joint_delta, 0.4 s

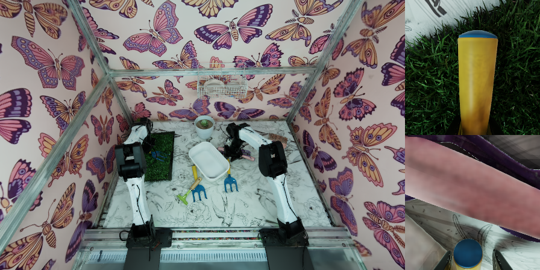R joints 22 141 118 -72 -16 17, 405 -95 22, -19 25 -95, 3 -97 -26, 36. L joints 8 133 109 -61 -10 -61, 462 402 41, 7 19 -98, 94 -34 0, 20. Camera -121 56 905, 63 1 -77, -1 -100 -1

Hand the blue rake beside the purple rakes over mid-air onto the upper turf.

R504502493509494501501 L500496498503502501480
